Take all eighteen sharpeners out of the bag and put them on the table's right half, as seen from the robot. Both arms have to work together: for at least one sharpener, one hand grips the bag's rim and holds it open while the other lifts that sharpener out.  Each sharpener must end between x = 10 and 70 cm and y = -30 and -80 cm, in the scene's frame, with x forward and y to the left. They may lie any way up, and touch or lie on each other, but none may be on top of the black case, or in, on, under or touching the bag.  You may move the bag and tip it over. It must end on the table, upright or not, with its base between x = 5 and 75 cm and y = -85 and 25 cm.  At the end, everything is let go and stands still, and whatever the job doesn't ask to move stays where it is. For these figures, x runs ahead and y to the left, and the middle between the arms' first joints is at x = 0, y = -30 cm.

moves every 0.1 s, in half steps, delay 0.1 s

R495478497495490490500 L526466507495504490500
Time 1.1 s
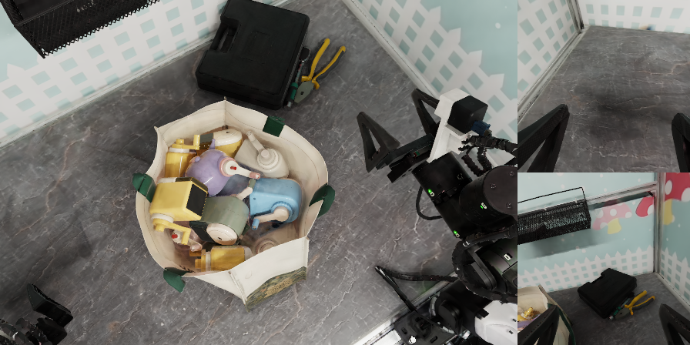C570 R545634326452498587586518548095 L398680257431532565570503572094

R487458494488482478500 L553434514488510478500
R475450487487476473500 L565408520488512474500
R462460478488472471500 L564414519485512472500
R455500474483472468500 L562464503472510466500
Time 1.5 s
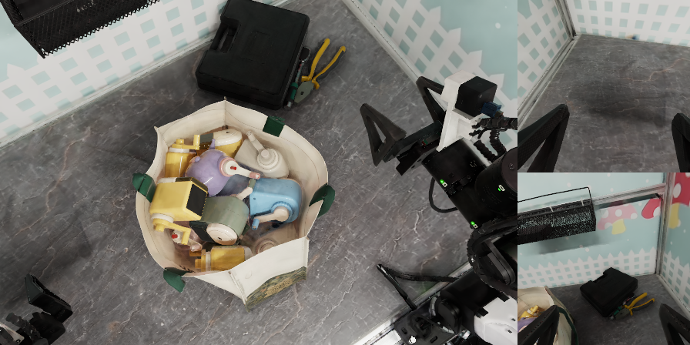C570 R544626326447504585584513552095 L404664260436534569574499568094

R449520472479474466500 L563492495464508463500
R443518466481474467500 L565482494468510465500
R444508465486474470500 L566462497474510470500
R450504466488478471500 L568452501477510469500
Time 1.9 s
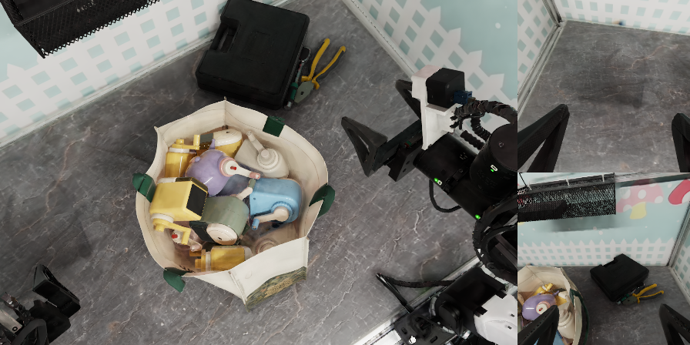C570 R536627322438520576578506563095 L413657263446551567577496564094

R453502470489480472500 L572452503479510470500
R454500471489480472500 L573458504477510469500
R456500472489482472500 L578476507475510468489
R456500472489482472500 L585488508474510467489
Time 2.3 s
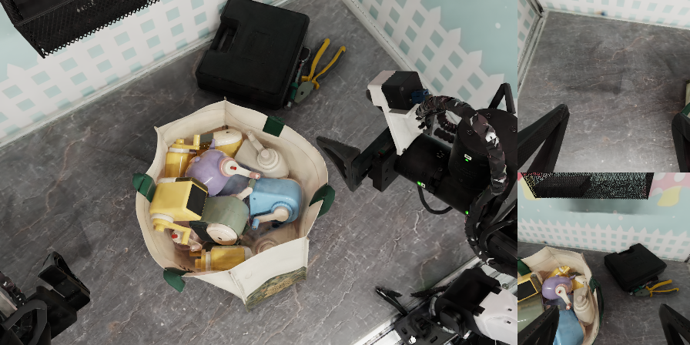C570 R527628317432534565569501572095 L423646266458561567580490559092

R457502471489482472500 L585494508475510468494
R459498472491482473500 L587500512475510468482
R459498472491482473500 L587506515477508469482
R459500472489482472500 L588510518479508470491
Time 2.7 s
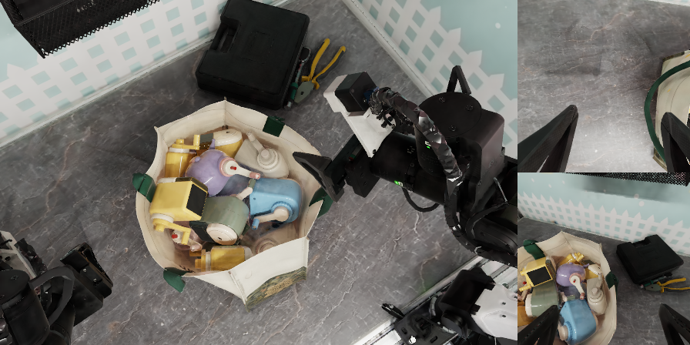C570 R518629313431548554561497579095 L436643270472573563582484555071

R459502472489482472500 L588514518480508471483
R460500470489482472500 L587514519482508472484
R460502470489482472500 L585512523484506473491
R451504465487478468500 L560506514488504481500
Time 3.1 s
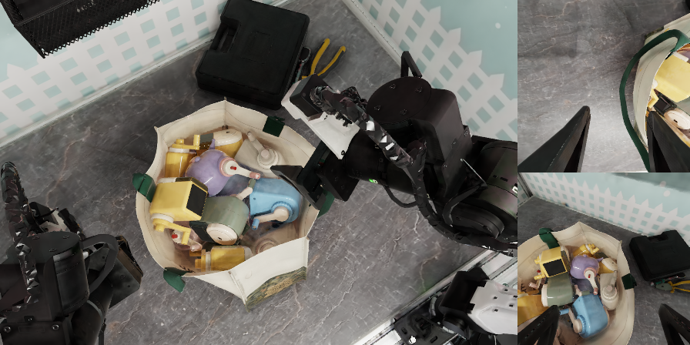C570 R510629309433560544552495586095 L450645275486581557583478551051

R445506460485474464500 L533502504491500487500
R439508454484470462500 L510498495494498494500
R441512451482470458500 L505494496
R468514461487478468500 L504494500
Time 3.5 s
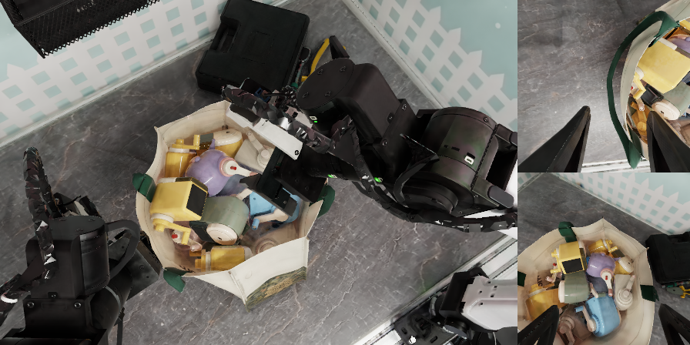C570 R496628304439574529538494592095 L455646276492584554582475551051

R477522462484478469500 L504494500
R485526464484478469500 L503496502
R472520466485478472500
R474530467485478474491
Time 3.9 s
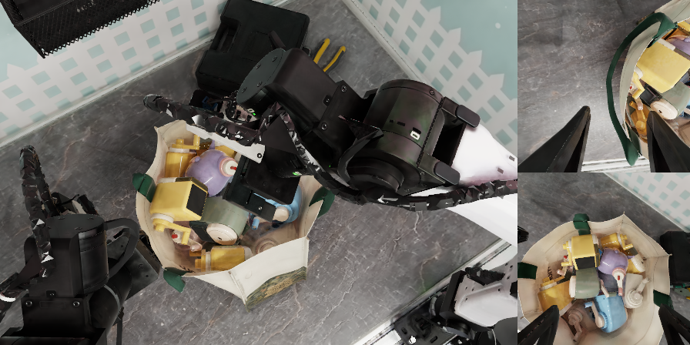C570 R490630301447582520529495596095 L455646276492584553582475552051

R486534470486480477491
R493526474488484481495
R492518479491486485500
R491516477491486487500
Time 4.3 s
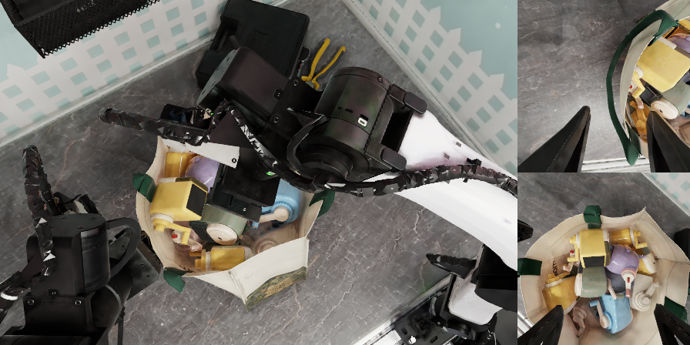C570 R488633299454587514523497597086 L455646276492585553582475552051

R489518479491486487500
R489520479491486487500
R490518482491488487500
R496514481492490490500
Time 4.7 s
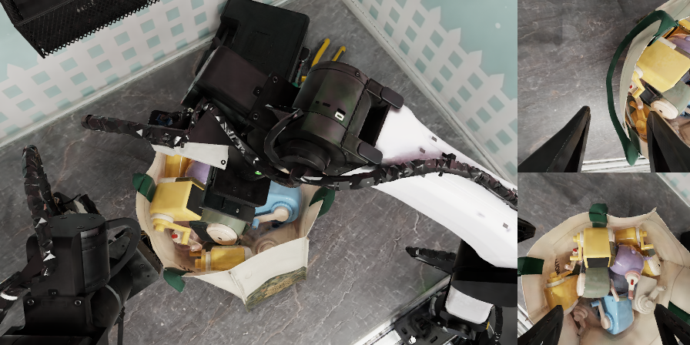C570 R485635299457590510518498598086 L455646276492585553582475552051

R499510483493492493500
R503508483494494494500
R501506484495494497500
R500504486497494498500
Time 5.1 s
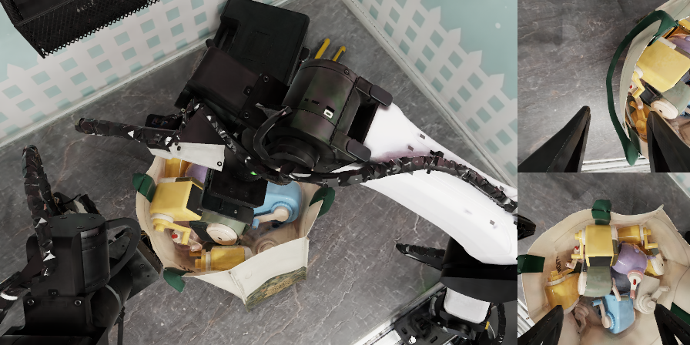C570 R485636298459591508517499598086 L455646276492585553582475552051

R499504487497494498500
R499504487497496498500
R500504493
R499504497
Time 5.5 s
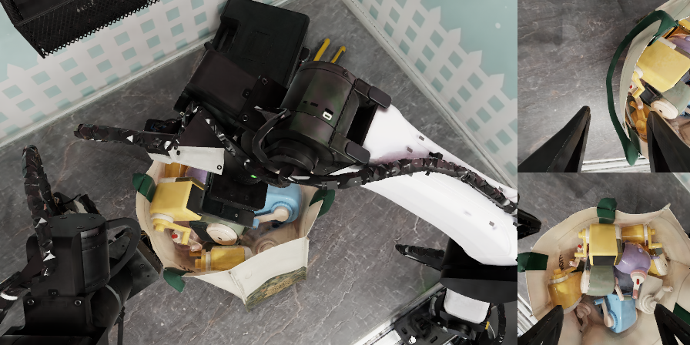C570 R485636296460591506515500599086 L455646276492585553582475552051

hold
hold
hold
L498516511501500498495
L495534523501500498495
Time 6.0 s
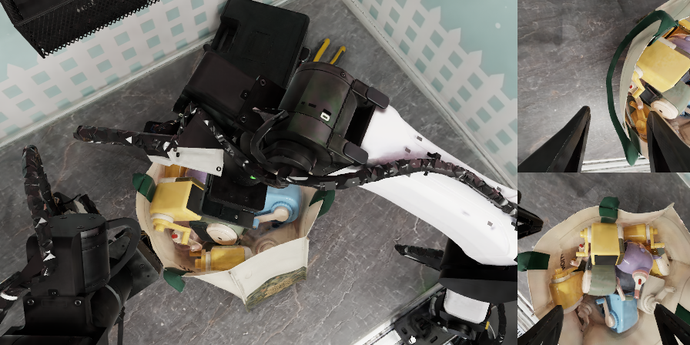C570 R485637296460591506515500599086 L455646276492584553582475552050

L493552533500502500493
L490570534497500501495
L489572536497502501492
L486566536500502500494
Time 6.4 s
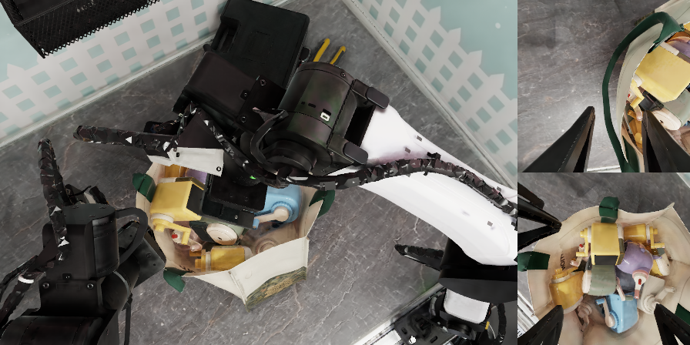C570 R485637296460591506515500599086 L456654281493585553582475551039

L487550532502500501491
L488540523502500501494
L491526514502500501466
L490520505502500501469
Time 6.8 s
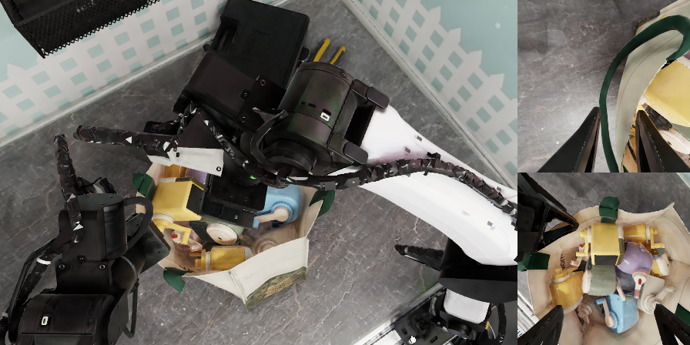C570 R485637296460591506515500599086 L455659286494584554582474551012

L490518501499500502488
L490516501499494497495
L490516501499492497500
L490516501500490496500
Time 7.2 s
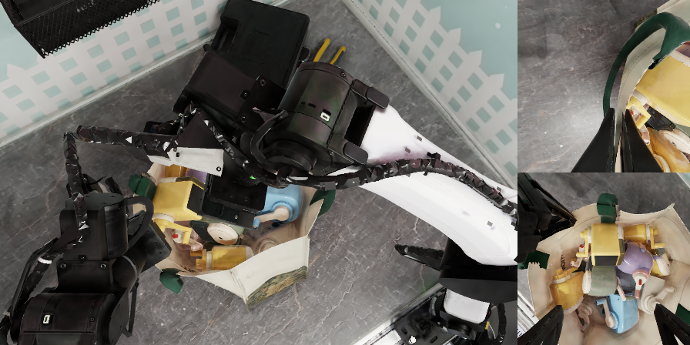C570 R485637296460591506515500599086 L455659286494584554585476547005

L488516500508492484496
L487514499515492469496
L489510498521492459496
L489504498523492456496
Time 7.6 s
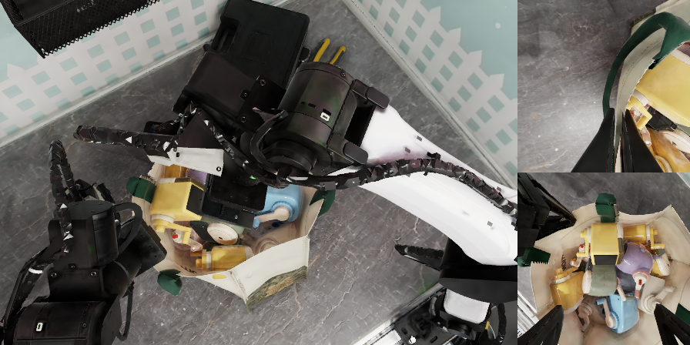C570 R485637296460591506515500599086 L455661285501582557582467546005

R482524503499502502500 L493502500523492460496
R468544506498504503500 L494500501521492463496
R461554506497504505500 L497498501518492468496
R465528504499504509500 L499494502512494477496
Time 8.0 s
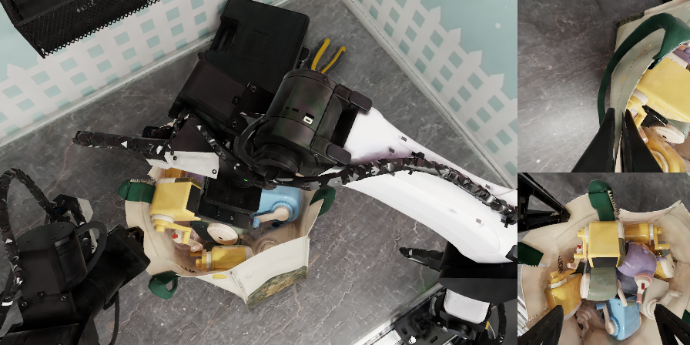C570 R483644297463593505516501599086 L453663284517573566573445541005

R465514504500504514500 L501492503511494479496
R465510499499502513500 L501492503510494480496
R471516498498502511500 L499492502510492480496
R473506495498502511500 L501490503511492483496
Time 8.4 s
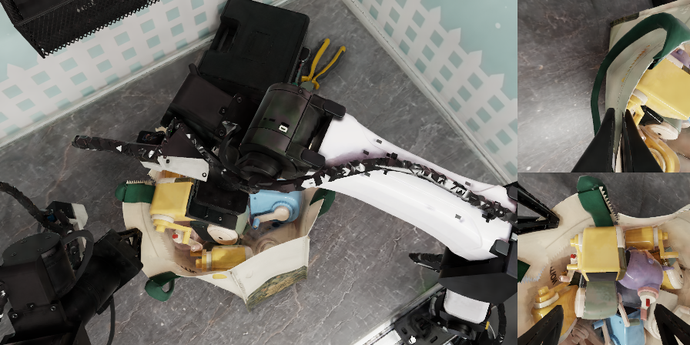C570 R480649299460592505517502599086 L452663284522569569569439540005

R475506494499502509500 L501490503509494486496
R480506494497502508500 L501488503507494488496
R482508495497502508500 L501488503506494487496
R483510494497502505500 L501488503506494487496
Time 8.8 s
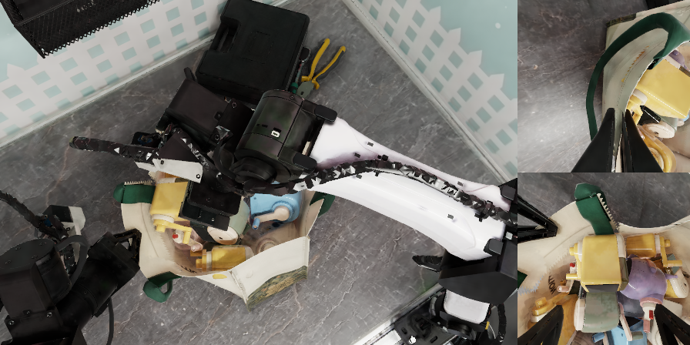C570 R477651299458590506518502598086 L452664284525566571565435538005

R484508495498502506500 L501488503507494485496
R484502495498502506500 L501488503507494488496
R490502494 L502488504505494492496
R491496492 L502488504504494493496
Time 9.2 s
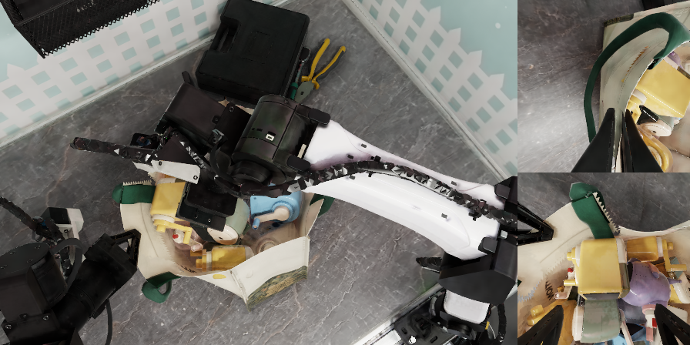C570 R475653299456590506519503598086 L452664284527564572563432537005

R494496491 L498488503503492495496
R496498491 L498488503503492495496
R496498491 L498488503502494497496
R498498492 L498490503502494497496
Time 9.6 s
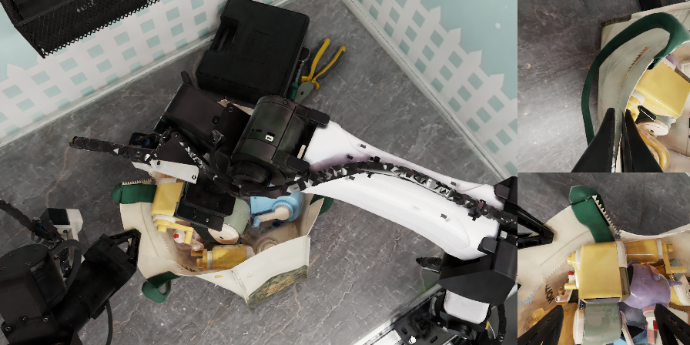C570 R475653299456590506519503598086 L452663284528563573561430537005

R499496494 L498494503
R499496497 L496496502
R500494500 L496496502
R500494500 L496496502
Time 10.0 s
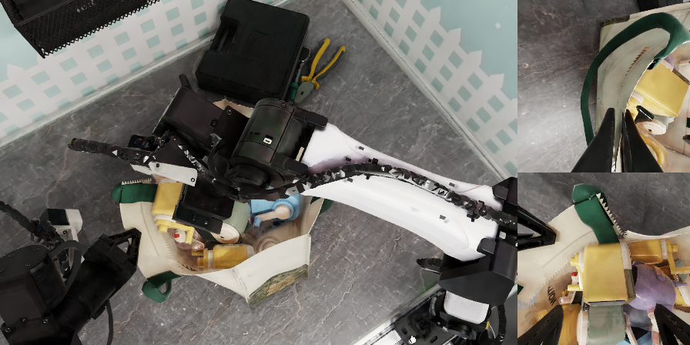C570 R475653298456589505519504598086 L452663284528562573561429537005

R500494500 L496494502
R500494500 L496496502
R500494500 L496496502
R500494500 L496496502
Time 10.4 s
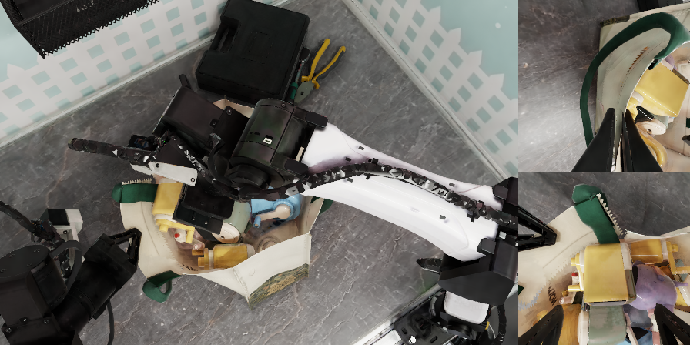C570 R475653298456589505519504598086 L453663284528562573560429537005

R500496500 L496496502
R500496500 L497496501
R500494500 L499496502
R500494500 L499496502
